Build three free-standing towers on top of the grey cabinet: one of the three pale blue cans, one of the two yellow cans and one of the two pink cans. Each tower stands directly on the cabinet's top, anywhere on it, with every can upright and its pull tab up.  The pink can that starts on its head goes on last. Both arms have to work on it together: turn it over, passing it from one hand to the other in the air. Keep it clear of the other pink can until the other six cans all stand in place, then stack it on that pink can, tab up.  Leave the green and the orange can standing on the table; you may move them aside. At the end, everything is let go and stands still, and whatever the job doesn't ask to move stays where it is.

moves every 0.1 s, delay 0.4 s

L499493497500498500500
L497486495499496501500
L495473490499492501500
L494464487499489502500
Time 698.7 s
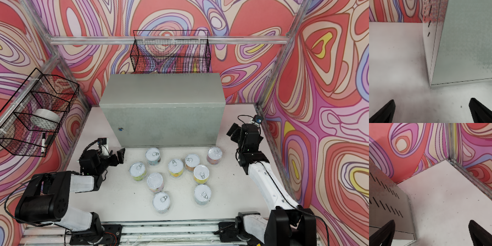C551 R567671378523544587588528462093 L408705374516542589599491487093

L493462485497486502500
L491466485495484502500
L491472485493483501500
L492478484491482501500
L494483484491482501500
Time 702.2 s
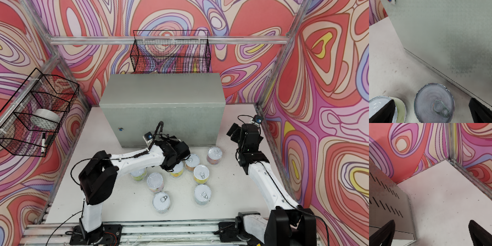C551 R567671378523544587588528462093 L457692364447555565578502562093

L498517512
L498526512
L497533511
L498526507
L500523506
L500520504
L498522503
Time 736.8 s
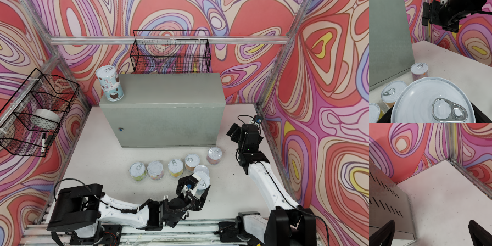C551 R567671378523544587588528462093 L513677321562516577578501437074

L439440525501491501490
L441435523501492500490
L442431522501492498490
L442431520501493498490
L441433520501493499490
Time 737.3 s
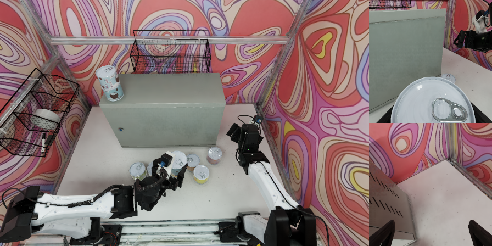C551 R567671378523544587588528462093 L490656333550517585586502449074

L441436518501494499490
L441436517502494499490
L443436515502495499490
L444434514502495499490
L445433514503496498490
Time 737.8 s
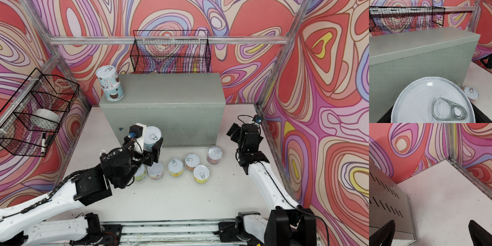C551 R567671378523544587588528462093 L467632345537518591593502462074

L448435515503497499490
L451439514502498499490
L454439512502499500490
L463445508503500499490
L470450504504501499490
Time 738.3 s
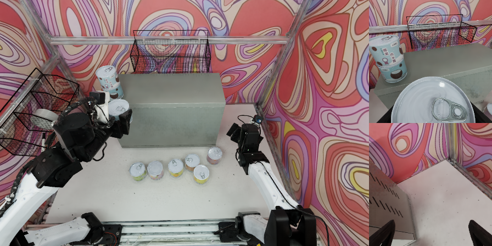C551 R567671378523544587588528462093 L441609357522518596597501477074

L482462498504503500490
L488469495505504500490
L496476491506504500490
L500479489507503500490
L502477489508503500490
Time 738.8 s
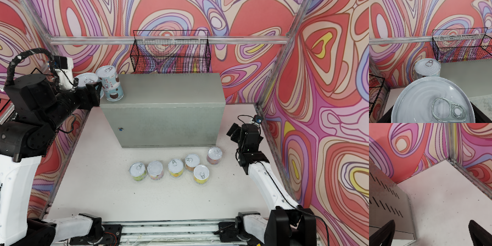C551 R567671378523544587588528462093 L421591367512521597599500487074

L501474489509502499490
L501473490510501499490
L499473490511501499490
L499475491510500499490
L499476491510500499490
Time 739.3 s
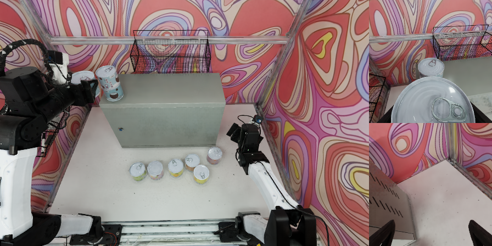C551 R567671378523544587588528462093 L420591368515525596599500485074

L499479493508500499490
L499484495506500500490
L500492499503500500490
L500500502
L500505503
